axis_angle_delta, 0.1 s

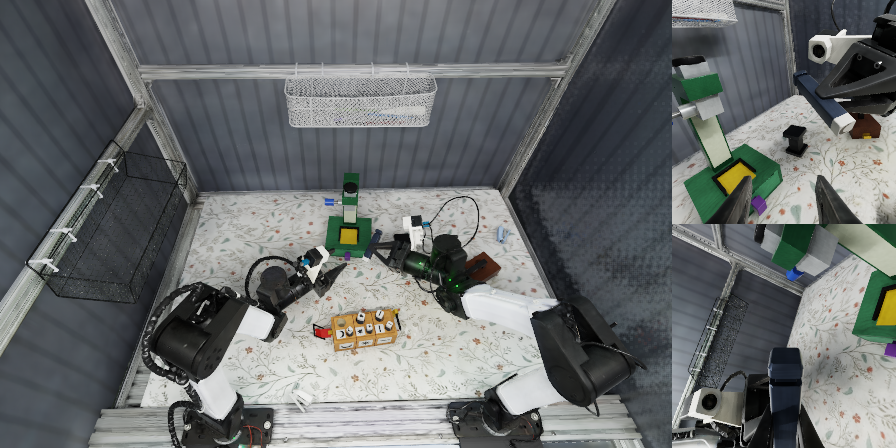R 349 -50 204, 54 83 -14, 28 -33 -90, 17. L 341 49 171, 59 -81 2, -80 -59 -14, 44. Camera -122 54 880, 63 -1 -77, -2 -100 -1

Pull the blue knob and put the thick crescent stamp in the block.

right position: 0.6 -0.5 -1.5; rotation: 0.05 0.83 -0.55 5.5; gripper: 0.1
left position: -2.3 -2.5 0.0; rotation: -0.58 0.46 0.67 14.0; gripper: 4.4
